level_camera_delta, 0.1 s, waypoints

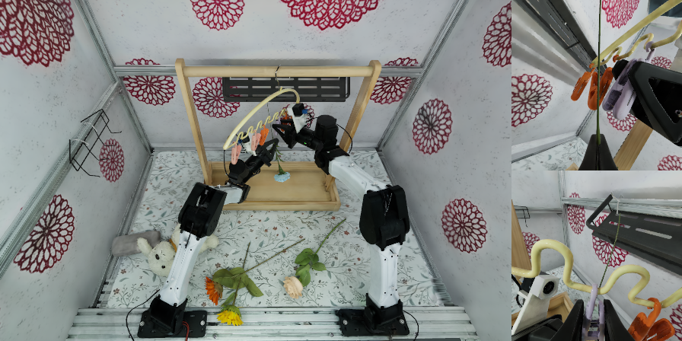R 81 569 686, -82 2 58, 58 -4 82, 20. L 76 643 676, 69 -42 58, 34 -53 -78, 1. Camera 891, 0 77 64, 100 0 0

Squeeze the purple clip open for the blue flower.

R500500500499500501497 L511486497502499499499
